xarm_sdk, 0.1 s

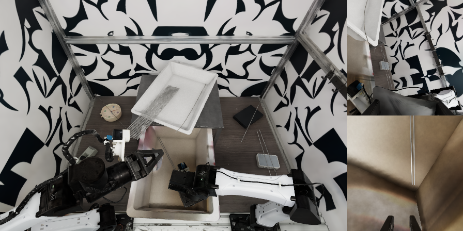R 80 -31 135, 8 7 -99, 40 -92 -3, 20. L 126 94 409, 57 -80 -17, -26 -38 89, 61. Camera -106 48 903, 61 -1 -79, 0 -100 1
right.set_servo_cartesian([80.1, -30.9, 135.2, -178.2, -5.5, 23.2])
right.set_gripper_position(185)
left.set_servo_cartesian([126.1, 93.5, 408.7, 101.0, -25.1, 30.6])
left.set_gripper_position(571)

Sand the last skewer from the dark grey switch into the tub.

right.set_servo_cartesian([96.4, -70.9, 197.2, -179.8, -9.0, 23.1])
right.set_gripper_position(198)
left.set_servo_cartesian([126.0, 93.7, 408.8, 100.9, -25.1, 30.6])
left.set_gripper_position(532)
